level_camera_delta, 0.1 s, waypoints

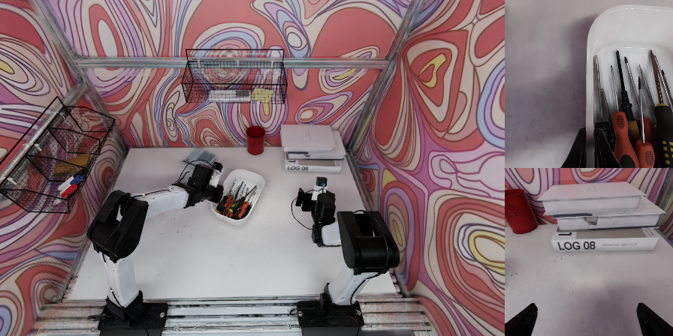R 243 791 536, 3 33 94, 100 5 -4, 92. L -132 819 557, 31 75 58, 91 -6 -42, 6. Camera 883, 0 77 64, 100 0 0

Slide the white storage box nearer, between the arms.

L502506437496485501494
